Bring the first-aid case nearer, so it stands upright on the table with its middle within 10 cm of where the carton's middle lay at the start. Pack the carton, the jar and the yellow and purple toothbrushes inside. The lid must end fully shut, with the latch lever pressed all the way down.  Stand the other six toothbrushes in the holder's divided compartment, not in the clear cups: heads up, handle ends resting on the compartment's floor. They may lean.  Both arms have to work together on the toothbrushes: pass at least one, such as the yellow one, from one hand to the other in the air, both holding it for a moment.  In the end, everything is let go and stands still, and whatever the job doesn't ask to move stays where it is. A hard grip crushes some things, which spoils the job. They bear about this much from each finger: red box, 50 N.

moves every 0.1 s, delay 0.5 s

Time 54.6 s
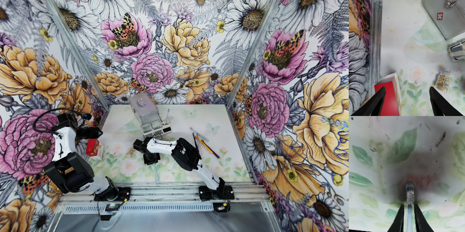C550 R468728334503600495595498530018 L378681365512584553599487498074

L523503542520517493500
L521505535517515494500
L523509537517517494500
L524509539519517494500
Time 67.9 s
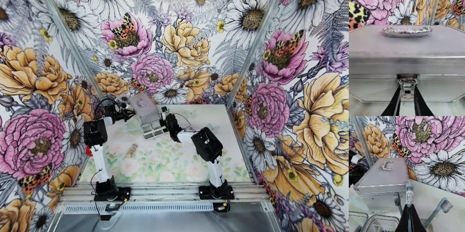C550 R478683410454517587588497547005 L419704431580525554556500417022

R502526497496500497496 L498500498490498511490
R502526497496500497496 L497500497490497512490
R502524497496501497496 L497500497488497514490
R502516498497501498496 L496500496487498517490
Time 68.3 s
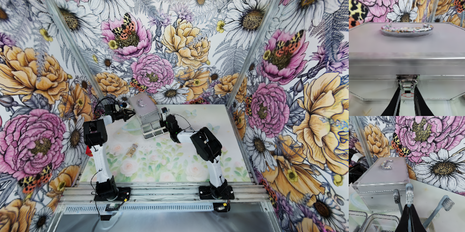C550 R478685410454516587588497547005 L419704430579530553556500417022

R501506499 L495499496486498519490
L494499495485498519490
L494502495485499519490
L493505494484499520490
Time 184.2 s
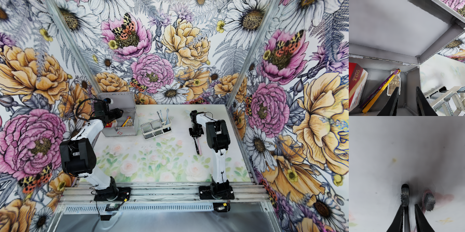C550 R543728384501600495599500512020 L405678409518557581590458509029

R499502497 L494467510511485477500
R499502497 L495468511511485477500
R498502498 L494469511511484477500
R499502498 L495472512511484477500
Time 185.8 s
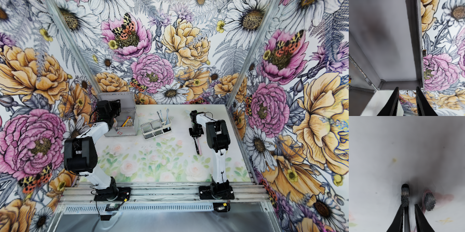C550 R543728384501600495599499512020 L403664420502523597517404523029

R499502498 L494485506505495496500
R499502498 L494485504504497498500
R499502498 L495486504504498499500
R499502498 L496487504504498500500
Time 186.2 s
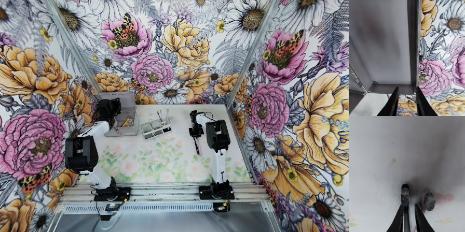C550 R543728384501600495599499512020 L402662422497520598505402520029

R499502498 L496487504504498500500
R499502498 L497489503503499501500
R499502498 L497493502
R499502498 L499498501
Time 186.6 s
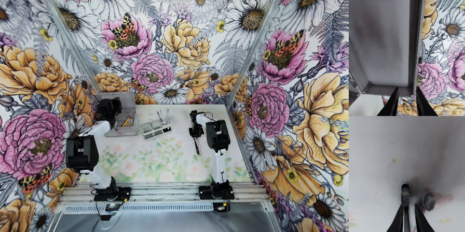C550 R543728384501600495599499512020 L402661423494519598498402519029

R499502498
R499502498
R499502498
R499502498
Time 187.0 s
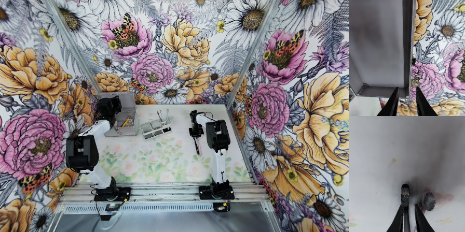C550 R543728384501600495599499512020 L402658424493516598498401516029

R499502498
R499502498499500500481 L499501509501500500500
R499502498499499500481 L499502518
R500502498499500500494 L498502526502500500500
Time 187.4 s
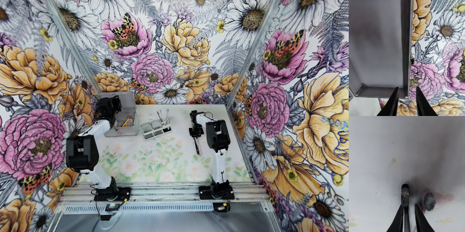C550 R543728384501600495599499512020 L401658424493515599498401515029

R501502498499500500495 L498502527502500500500
R500487498499500500495 L499500524
R500472498500500500495 L499499520503500500500
R500458498 L499499518503499500500
R495445498506498502495 L499500511
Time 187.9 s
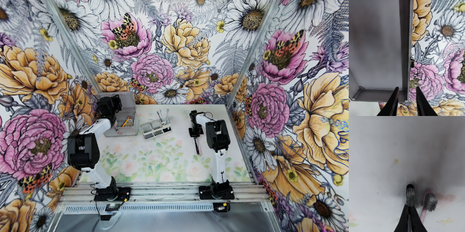C550 R543728385501600496599499513007 L401658428493515599498401515029

R489435502515497504495 L499500506
R488437502517497505495
R485441500521497505495 L500497500
R483448501523496506495 L500497500
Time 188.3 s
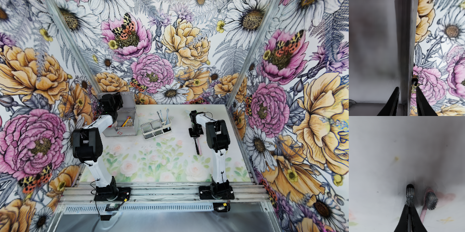C550 R543727383502600494599499513007 L400659436493513599498401513029

R481450499526496507495 L500498500
R478445504530496508495
R477441509533497508495
R478439511533497508495
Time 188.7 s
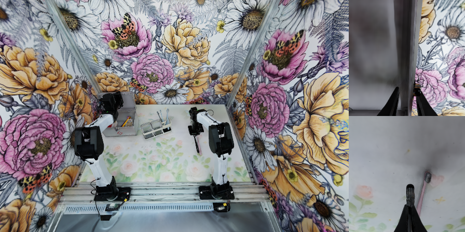C550 R540714382499600503599500516007 L400660438492512599498401512029

R478440512533497508495
R479439511533497509495
R479438510533498509495
R480436510534498509495
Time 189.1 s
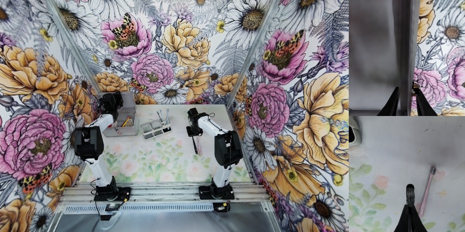C550 R535706377494598518598502522007 L400659438492512599498401512029

R479434510535498510495
R480433509535498510495
R480431509535498511495
R480428509536498511495
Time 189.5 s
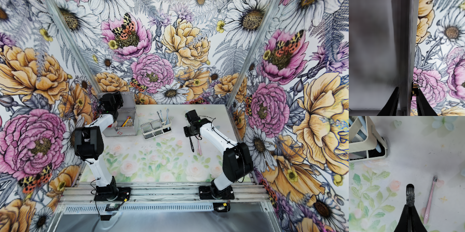C550 R527693376485589544595502530007 L400659438492512599499401512029

R480427508536498511495
R480425507536498511495
R481423505537498512495
R482421504537498512495
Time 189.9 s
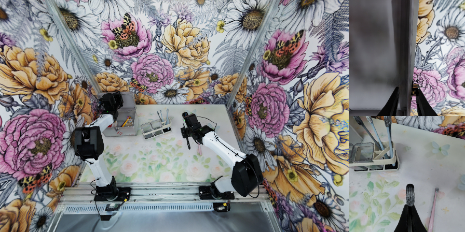C550 R519682374476574563593500536007 L400659438492512599498401512029

R482420504537498512495
R481418506537498513495
R478427516534498512495
R475436525530499512495
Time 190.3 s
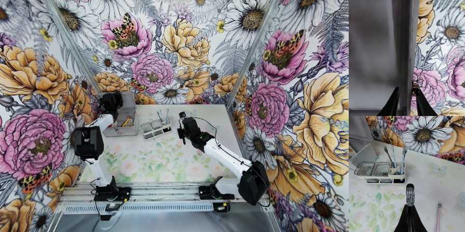C550 R512671373467554577591497541007 L400659438492512599498401512029

R480449525523500510495
R481457528518501509495
R482453531516501510495
R486449527515501510495
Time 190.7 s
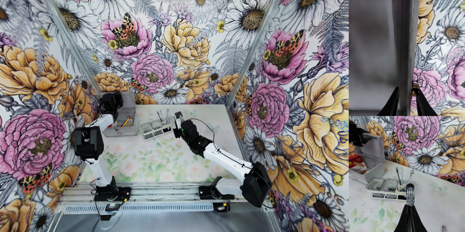C550 R505661373460534585589492545007 L400659438492512599498401512029

R487455528513501509495
R488459527512501509495
R488461529512501509495
R492462521511501508495
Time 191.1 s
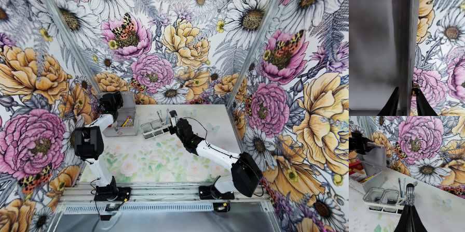C550 R496660381457520588588487546007 L400659438492512599498401512029

R494460517511501507495
R495457516511501508495
R495457517511501508495
R497461516510501507495
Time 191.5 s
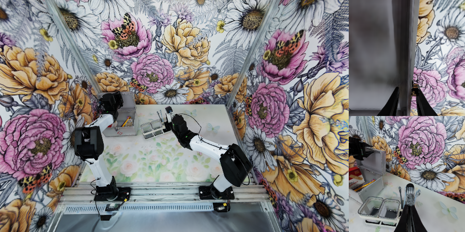C550 R489660389457517589588487545007 L400659438492512599498401512029

R498463515509501507495
R498462514509501507495
R498461513510501507495
R498461513510500507495
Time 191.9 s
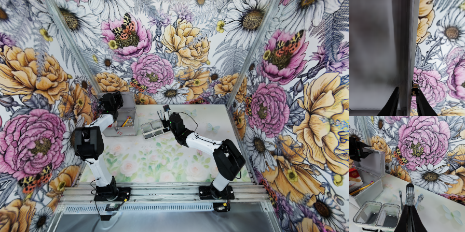C550 R486661394457516589588488545007 L400659438492512599498401512029

R499461512510500507495
R500460510510501507495
R502459508510501507495
R502459507510501507495
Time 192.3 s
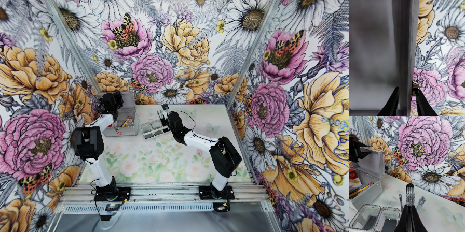C550 R484661396457516589588488545007 L400659438492512599498401512029

R502459506509501507495
R502459506509501507495
R503464505508501506495
R503477503506500504495
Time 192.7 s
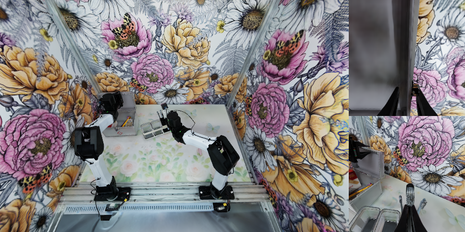C550 R483662398457516589588488545006 L400659438492512599498401512029

R503489500503500501495
R501494498
R500497498
R500497498
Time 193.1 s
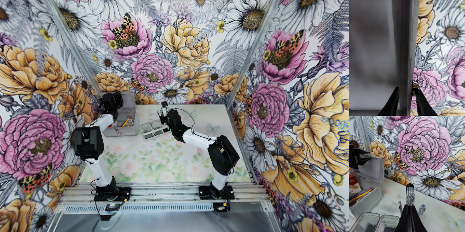C550 R483656400457510590589489544006 L400659438492512599498401512029

R500497498
R500497498
R501497498
R501498498
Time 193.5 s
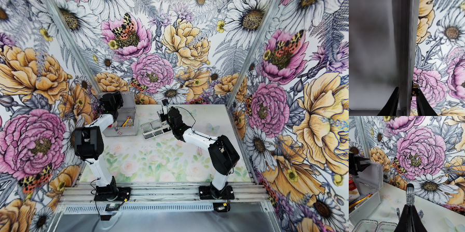C550 R483653401457506590589489543006 L400659438492512599498401512029

hold
R500502500
R500504501
R500504500
R500517501 L501500500500500500470
R502529502 L500500500500500500470
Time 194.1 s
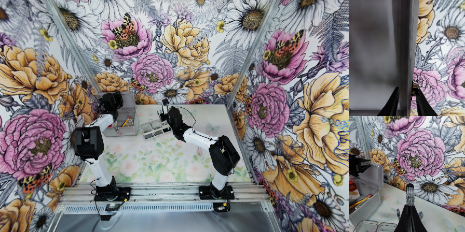C550 R484651400457505590589489544006 L400659438492512599498401512029

R503542502 L500500500500500500488
R503552503
R503555506
R503554506
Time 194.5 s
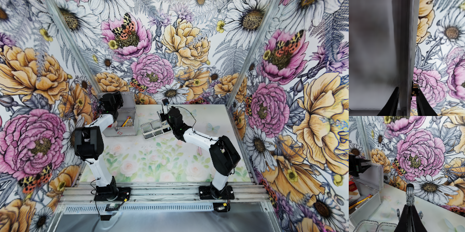C550 R484651400457505590589489544006 L400659438492512599498401512029

R503551505 L501500491507500500498
R503548504 L502498482513500501498
R504547503 L502498478516501501498
R505548503 L502498479515501501497
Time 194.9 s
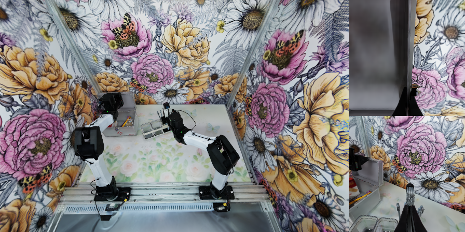C550 R485660400456506590589489544006 L400659438492512599499401511003

R505548503 L502500482513501500497
R505548502 L501501483513500500497
R505535501 L501501483512500500497
R504521500 L501502483512500501497
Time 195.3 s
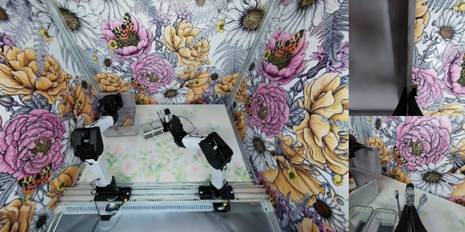C550 R485672401456507590589489544006 L400658436492507599499400507003

R504510499 L501503483512501501497
R503508499 L501503483513501501497
R503512499 L501504483513501500498
R503514499 L501504483513500500498
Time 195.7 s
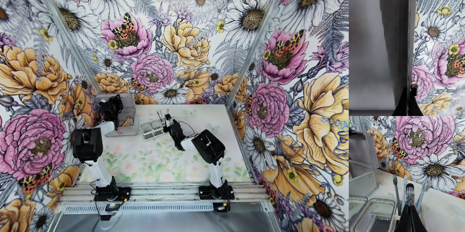C550 R486687402456507590589489544006 L400657430491491599501400491003

R503515499 L501505483513500501498
R503514499 L501506483513500501498
R502508500 L501506483510501500498
L501507484507501500498
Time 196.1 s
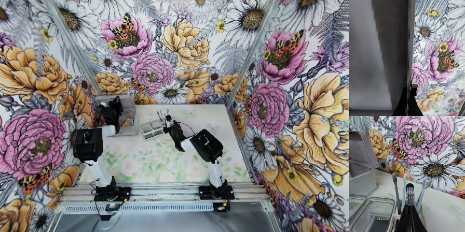C550 R486687402456504590589490544006 L401657426492480598502402480003

L501507486504501500498
L500508487
L500509487
L500509487
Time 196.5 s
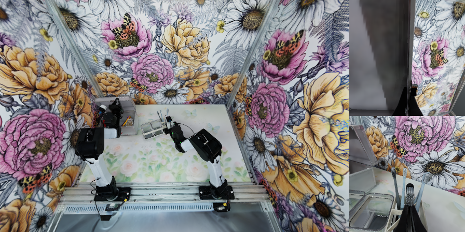C550 R487691401457506590589489544006 L401658421492469595503405469003

L500509489
L500509492
L499509495
L499509496
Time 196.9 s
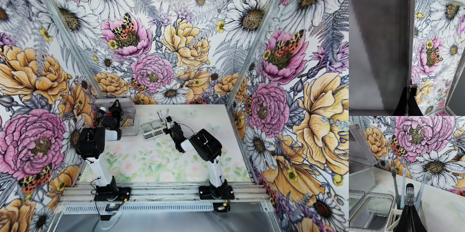C550 R487691401457505590589489544006 L402658418492464593503407464002

L499509496
L500509497
L500508499
L500508501497500499498
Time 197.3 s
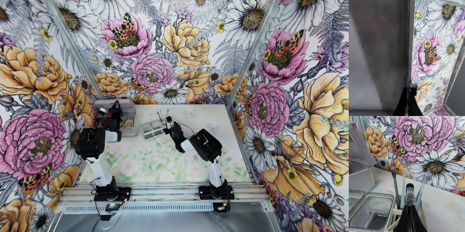C550 R487691401457505590589489544006 L402658416493462592503407462002

L499508502497500499498
L499508502497500499498
L499507502497500499498
L500507502497500499498
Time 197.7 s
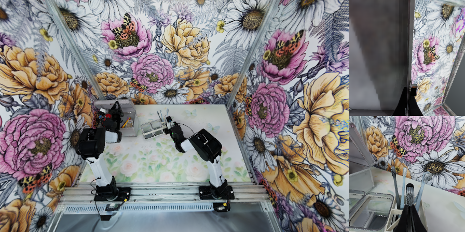C550 R487691401457505590589489544006 L402659415493461592503408461002

L500507502497500500498
L500507502497500500498
L500507502497500500498
L500506502
L500506502
L500505502
L500505502
L500505502
L500505502
L500505502
L500505502
L500505502
L500505502
L500505501
L500505501
R500500500500500500514 L499505501498500500540
R500500500500500500513 L499504501498500500540
R500500500500500500510 L500500500500500500540
L500488498505499501523
R500498500 L500485497507499501517
L500480496509500501506
L500478495510500501500
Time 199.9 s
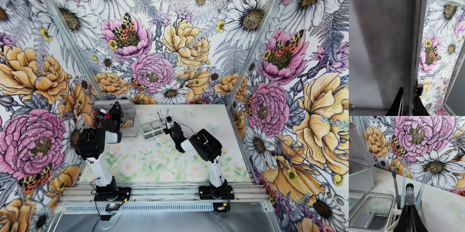C550 R487691401456506590589489544013 L402662415493465594502406465028

L500478495510500501500
R500498500 L501478495510500501500
R506498486 L501480496509500501500
R512498472 L500483497507500501500
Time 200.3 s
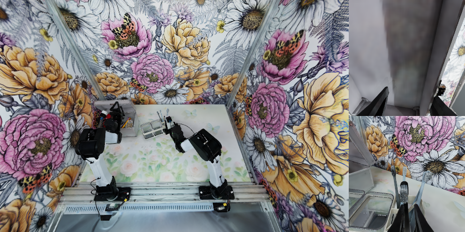C550 R487691401457506590589489544018 L402666416493472596501404472064

R512497474 L500488498504500501500
R513485471502501503500 L500492500497500500500
R513477468504501505500 L500496502490500500500
R516480464503501504500 L500496502487500500500
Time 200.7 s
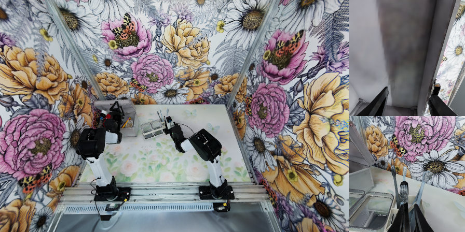C550 R487691401457506590589489544018 L402665416493469595501405469064

R522485472496503503500 L500492501487500500500
R527491481489505501500 L500495502486499500500
R526496489486506500500 L500501503484499500500
R522505492484505499500 L500504503484500500500
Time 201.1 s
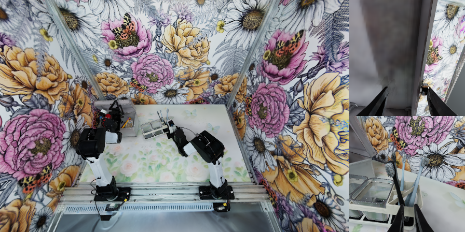C550 R492696395457511589589488544018 L402661415493464593502407464064

R521516496483505497500 L499506504480500500500
R519520496483505496500 L499506506477500499500
R516515496484504497500 L500507507475500499500
R514508497486503498500 L500509507473500499500
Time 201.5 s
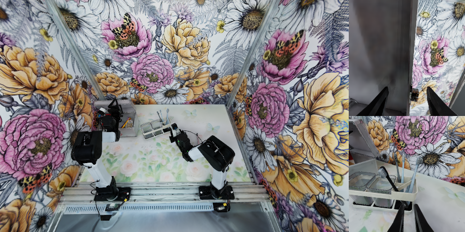C550 R498691385457514589589490544018 L402659416493475597501403475064

R513503498487503499500 L500515506471500499500
R513500499487503500500 L500518505470500499500
R517503498483504499500 L500519503469500499500
R521505498480505498500 L500519502469500499500
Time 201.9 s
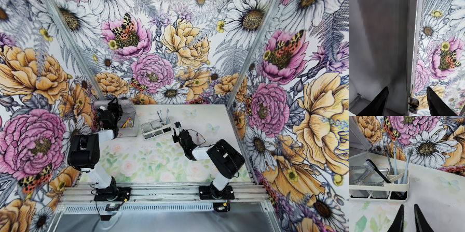C550 R504694384462527589591493541018 L402659418492488599499401488064

R525508497477506497500 L500531498476500500500
R526511495475506496500 L500544496484500500500
R527513492473505496500 L501551487487500501500
R527514490472505496500 L501554480487500500500
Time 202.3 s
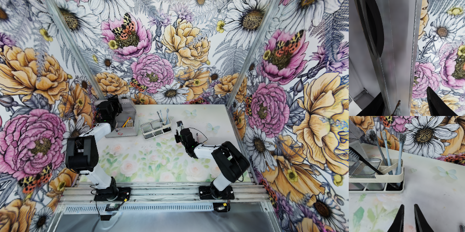C550 R509698384467542585593496538018 L401659422492513599497401512064

R527516489471505496500 L503557467481500498500
R527519488471505495500 L504558456476500496500
R527523486470505495500 L504540452478500496500
R527523484469505494500 L505543447475500497500
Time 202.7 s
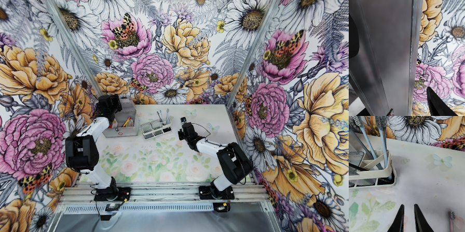C550 R517699386475559576595500532018 L401660424492526596497404526064

R527520484470505495500 L505545446474500497500
R527518485470505495500 L505547445473500497500
R527517483470505495500 L505549444472501497500
R527517483470504495500 L505549444471500497500
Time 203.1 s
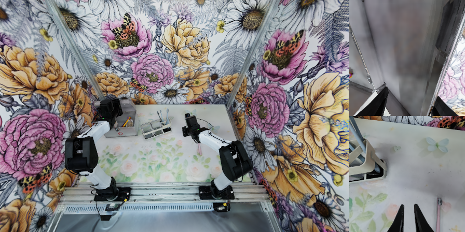C550 R526701387482576562597503525018 L402667418492532594498405532065

R527516481470504495500 L504551445472500497500
R527515480470503495500 L504553446473500497500
R527513479469503494500 L503556452477500498500
R527512479469503494500 L503555459481500498500
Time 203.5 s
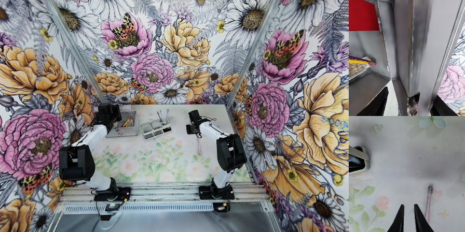C550 R534706387490591541599503516018 L403671407492544589496410544065

R518508478476501496500 L502553466485500498500
R510504477483500498500 L502548471489500499500
R504500477488498499500 L501532479493500499500
R501498483492498499500 L501517486496500499500
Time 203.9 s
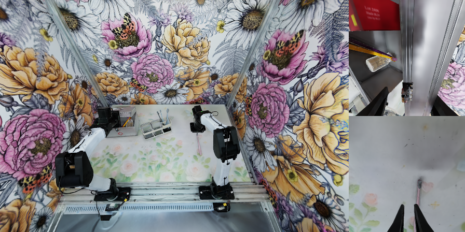C550 R543710388496598518600502508018 L404679396493559581495419558065

R499498488494498500500 L500510489496500499500
R499498490495498500500 L500510489496500499500
R499498492496499500500 L501502478496500499500
R499500494 L502493467496500499500
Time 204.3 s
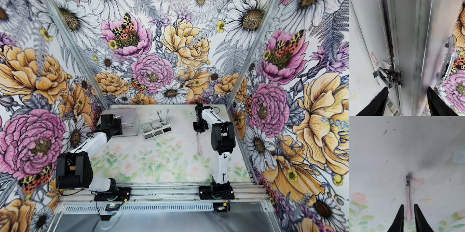C550 R549713387500600500600500504018 L404693389494568573494426568065

R499501497 L501494468495500499500
L500492470496504505500
L498497472496508510500
L497503474496511516500
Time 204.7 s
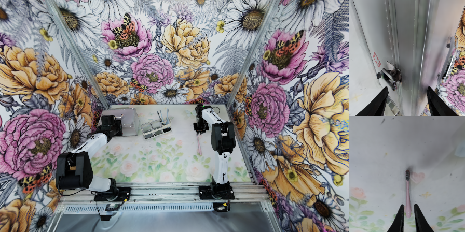C550 R549712384500600496600500505018 L405694388494567574494426567065

L495505480497513519500
L493507486497514522500
L492508489498515523500
L491505491500515524500
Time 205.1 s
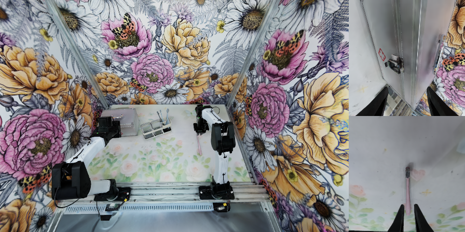C550 R549712383500600494600500505018 L405689382494566575497425566065

L491501492501515524500
L491499494502515525500
L491498495503516525500
L490499495503516525500
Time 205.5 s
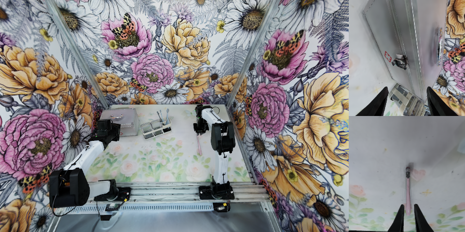C550 R549712383500600494600500505018 L405690378494567574517428567065

L490498495503516524500
L492498496503516524500
L494498496503516524500
L495498496503517524500
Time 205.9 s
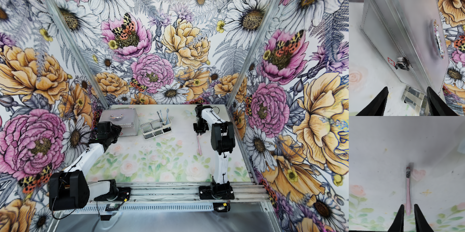C550 R549712383500600494600500506018 L404692376492565576542433562065

L495498496503517523500
L494497496503517523500
L495497496503518523500
L497497496503518523500
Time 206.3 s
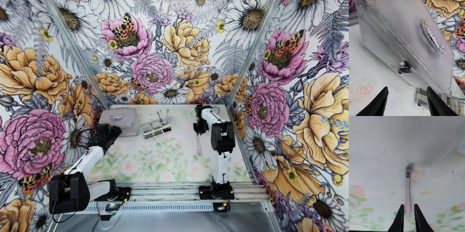C550 R549712383500600494600500506018 L402692375490562578562443554065

L497497496503518523500
L498497496503518523500
L497498496504518523500
L498498497504518523500
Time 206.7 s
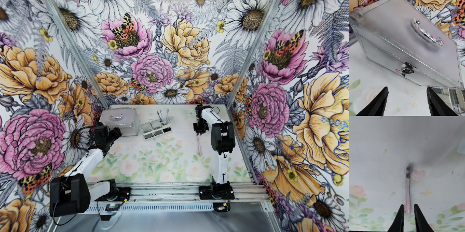C550 R549712383500600494600500506018 L400693374489558580582460541065

L498498497504519523500
L500495498503514517500
L501494499503510511500
L503495499502506506500
